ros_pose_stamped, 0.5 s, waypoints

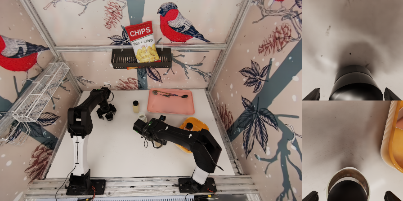R 248 -107 116, 41 -29 -87, -47 -88 7, 77. L 451 260 33, -2 0 -100, 50 -86 -1, 75. Camera -124 -55 883, 65 0 -76, -2 -100 -1
right_pose: {position: {x: 0.2480, y: -0.1070, z: 0.1157}, orientation: {x: 0.940, y: -0.224, z: 0.240, w: 0.096}}
right_gripper: {position: 0.0771}
left_pose: {position: {x: 0.4506, y: 0.2603, z: 0.0329}, orientation: {x: -0.965, y: -0.262, z: 0.008, w: 0.003}}
left_gripper: {position: 0.0753}

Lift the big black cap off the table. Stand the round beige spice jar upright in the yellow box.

right_pose: {position: {x: 0.2549, y: -0.1043, z: 0.1143}, orientation: {x: 0.939, y: -0.226, z: 0.246, w: 0.085}}
right_gripper: {position: 0.0268}
left_pose: {position: {x: 0.4484, y: 0.2582, z: 0.0440}, orientation: {x: -0.962, y: -0.273, z: 0.003, w: 0.002}}
left_gripper: {position: 0.0393}
